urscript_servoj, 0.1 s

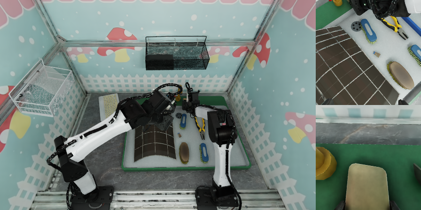R joints 11 128 85 3 4 5, 579 -214 55, 76 5 -65, 6 -100 0, 45. L joints -56 97 106 -59 -10 -12, 274 -37 299, 50 -40 -77, -63 -78 0, 64. Camera -126 -7 878, 64 0 -77, 2 -100 2
servoj([0.1899, 2.2367, 1.4790, 0.0529, 0.0696, 0.0786]) # right
rq_move(132) # right
servoj([-0.9786, 1.6951, 1.8423, -1.0359, -0.1811, -0.2083]) # left
rq_move(78) # left

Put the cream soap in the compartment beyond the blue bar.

servoj([0.1524, 2.0914, 1.3651, 0.0335, 0.0439, 0.0472]) # right
rq_move(155) # right
